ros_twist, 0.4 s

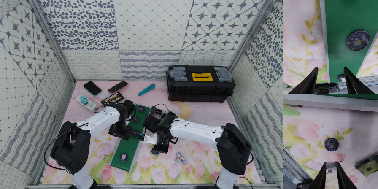R 202 -43 70, 0 1 -100, 97 -24 0, 22. L 260 164 78, -3 3 -100, -34 -94 -2, 60. Camera -111 59 887, 64 0 -77, 0 -100 0

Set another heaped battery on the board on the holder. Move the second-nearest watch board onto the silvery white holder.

right_twist: {linear: {x: 0.007, y: 0.026, z: -0.007}, angular: {x: 0.01, y: 0.01, z: 0.10}}
right_gripper: {position: 0.018}
left_twist: {linear: {x: 0.006, y: 0.019, z: -0.004}, angular: {x: 0.01, y: 0.01, z: 0.00}}
left_gripper: {position: 0.059}
